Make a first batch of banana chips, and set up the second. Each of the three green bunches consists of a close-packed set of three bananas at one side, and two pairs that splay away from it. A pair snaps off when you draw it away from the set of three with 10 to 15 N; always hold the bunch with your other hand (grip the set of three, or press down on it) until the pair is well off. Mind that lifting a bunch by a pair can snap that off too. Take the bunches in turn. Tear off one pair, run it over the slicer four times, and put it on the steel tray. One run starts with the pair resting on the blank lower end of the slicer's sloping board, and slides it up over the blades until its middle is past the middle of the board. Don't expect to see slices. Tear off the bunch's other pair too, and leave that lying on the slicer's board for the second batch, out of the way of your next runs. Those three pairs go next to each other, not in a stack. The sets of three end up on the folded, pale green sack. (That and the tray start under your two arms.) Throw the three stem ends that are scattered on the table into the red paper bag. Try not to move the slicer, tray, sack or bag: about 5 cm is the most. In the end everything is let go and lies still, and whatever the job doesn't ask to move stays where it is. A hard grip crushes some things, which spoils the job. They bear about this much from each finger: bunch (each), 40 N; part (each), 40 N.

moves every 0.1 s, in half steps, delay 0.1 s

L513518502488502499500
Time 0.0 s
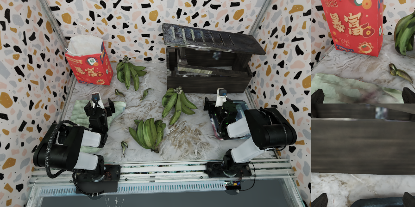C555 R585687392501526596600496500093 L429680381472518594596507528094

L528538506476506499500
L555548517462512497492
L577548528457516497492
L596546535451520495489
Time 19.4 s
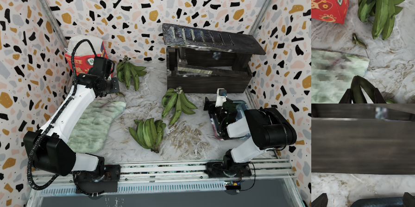C555 R585687392501526596600496500093 L449652388499579562599491513026

L465388629526512499500
L459394630529512502500
L454396631530512503500
L445398632535512504500
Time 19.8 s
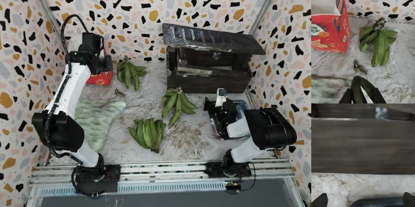C555 R585687392501526596600496500093 L442637408501572570599489510026

L438400634538510506500
L430402635546510509500
L422402639552510512500
L409404639561508516500
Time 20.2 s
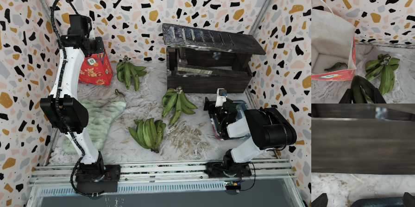C555 R585687392501526596600496500093 L432628426501562578599489508026

L399400639570508520500
L391418623570506523500
L390428612570504523500
L404452583557502521500
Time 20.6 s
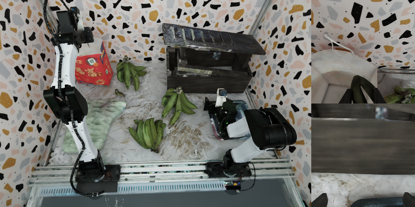C555 R585687392501526596600496500093 L413623446497541591600493507026

L422476564542502517500
L455480539529504515500
L479472527523504513500
L491466518520504510532
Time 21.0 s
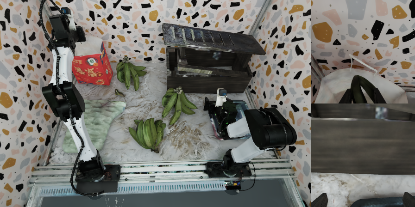C555 R585687392501526596600496500093 L404625453494532595600495508026

L494464515518504509532
L495468514516504509518
L493472512516504509500
L494474511514502508500
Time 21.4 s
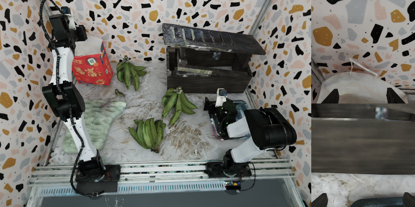C555 R585687392501526596600496500093 L404623453495528596600497506057

L494480508511502506500
L492486504508500503500
L493494502
L494498501
